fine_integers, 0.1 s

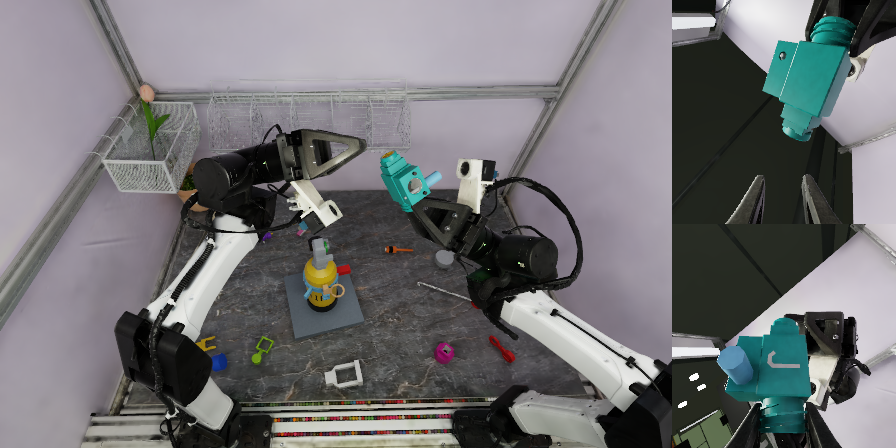R 218 -54 521, 10 82 56, 78 29 -56, 33. L 263 34 592, -17 -92 36, 74 -36 -58, 25. Camera -110 67 878, 63 -2 -77, -2 -100 0
21763,-5441,52142,-9447,-3457,-8757,3274,26290,3390,59197,7807,12932,-20495,2544

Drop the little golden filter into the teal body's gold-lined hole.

21769,-5445,52147,-9446,-3456,-8758,0,26812,3021,58024,4543,15510,-22486,2548
